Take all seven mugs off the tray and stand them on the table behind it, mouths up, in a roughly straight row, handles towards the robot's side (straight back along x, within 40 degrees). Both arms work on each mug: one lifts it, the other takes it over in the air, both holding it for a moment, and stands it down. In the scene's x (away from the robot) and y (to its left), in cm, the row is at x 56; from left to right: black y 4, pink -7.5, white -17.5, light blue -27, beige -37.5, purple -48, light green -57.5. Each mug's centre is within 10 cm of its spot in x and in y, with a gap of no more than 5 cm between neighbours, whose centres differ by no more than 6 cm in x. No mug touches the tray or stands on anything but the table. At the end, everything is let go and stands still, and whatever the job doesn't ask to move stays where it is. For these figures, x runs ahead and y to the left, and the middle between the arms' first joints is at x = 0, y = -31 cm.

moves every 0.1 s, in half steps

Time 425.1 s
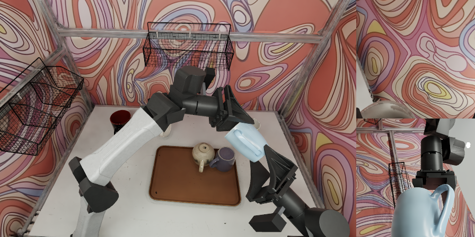C547 R554610323436470570521405479065 L549597335597523506524406475040

hold
hold
hold
L500504500
L500506500
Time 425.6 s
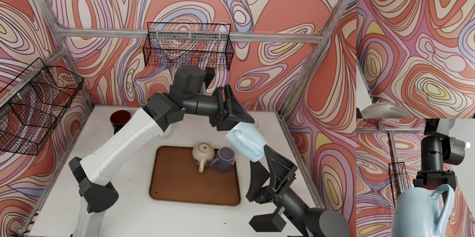C547 R554610323436470570521405479065 L549597335597523507524406474040

L500506500
L500506500
L498500498
hold
L498500498500502500460
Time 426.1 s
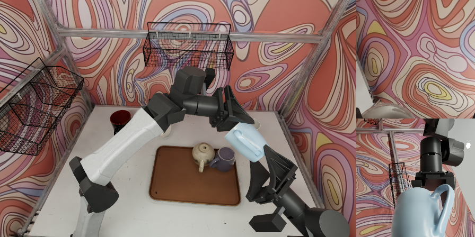C547 R554610323435470570521405479065 L549597335597523507524406475040

L498500498500502500460
L498498498500502500475
L498500500500500502493
L498500500500500502493
L498500500500500502493
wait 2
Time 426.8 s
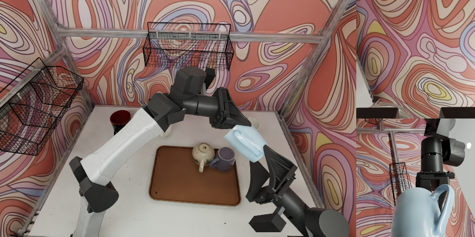C547 R554611323435471570521404479065 L549597335597523507524406475008

hold
hold
hold
hold
hold
hold
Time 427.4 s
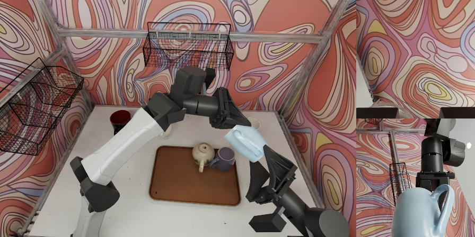C547 R554611323435471570521404479065 L549597335597524506525406476008

R500498500502500500514
R500498500502500500510
R500498500500500500510
hold
R500504502
